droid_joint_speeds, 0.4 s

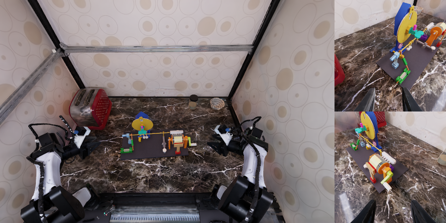R joints -34 67 49 -62 -61 -79, 243 -289 206, 55 70 -46, 78 -62 0, 49. L joints 36 60 43 -55 61 69, 240 302 206, 65 -61 -45, -68 -73 1, 39. Camera -127 -56 885, 64 -1 -77, -1 -100 0

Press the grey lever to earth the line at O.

[0.00, -0.01, 0.00, 0.01, -0.01, 0.02, 0.48, 0.00, 0.00, 0.00, 0.00, 0.00, 0.00, 0.58]
